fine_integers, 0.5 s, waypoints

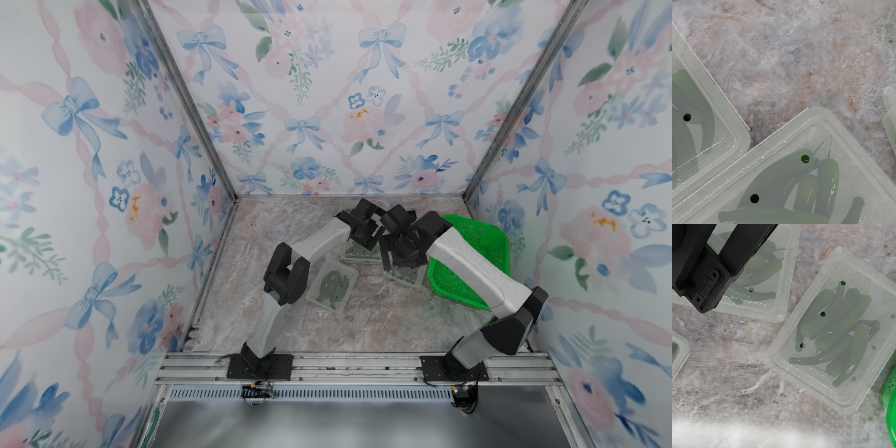R 239 -133 204, 34 -1 -94, 13 -99 6, 74. L 416 -38 88, 45 -39 -80, -65 -76 0, 73. Camera -126 59 886, 62 1 -78, 1 -100 -1
23943,-13270,20421,30520,2137,5410,7400,41590,-3850,8782,26201,-9738,8633,7299

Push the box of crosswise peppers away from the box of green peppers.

30277,-17384,16346,30885,2106,3186,7400,42112,-2143,7476,26355,-9477,8713,7299
